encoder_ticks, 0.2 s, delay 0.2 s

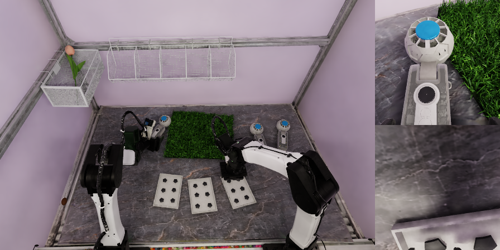R joints 34 107 71 -52 0 30, 286 -118 27, 3 3 -100, 3 -100 -2, 32. L joints -2 119 57 32 24 12, 515 218 43, 78 -43 -45, -48 -88 2, 74. Camera -120 67 878, 64 -1 -77, -2 -100 -1
2430,3263,2854,1459,2050,2395,32,2021,3398,2700,2414,2321,2182,74

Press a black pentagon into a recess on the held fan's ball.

2432,3264,2854,1459,2050,2395,31,2027,3414,2702,2432,2322,2183,73
